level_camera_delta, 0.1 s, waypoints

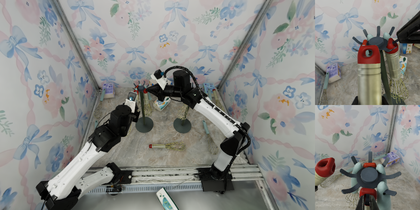R -28 507 482, -91 26 32, 34 4 94, 6. L -112 529 403, 12 28 95, 96 23 -18, 26. Camera 913, 2 80 60, 100 -3 0

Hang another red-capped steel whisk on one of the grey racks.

R501500499499501499494 L503510508497499502474
